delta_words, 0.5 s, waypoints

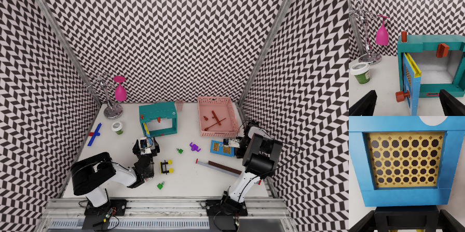R 389 856 419, -3 100 6, 25 -5 97, 83. L -167 718 418, -19 0 98, 98 0 19, 84. Camera 878, -1 77 64, 100 1 0

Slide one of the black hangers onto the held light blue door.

R left 8 down 4 near 8 tipnear 2 tipleft 3 close 41 L left 2 down 2 ccw 1 open 1
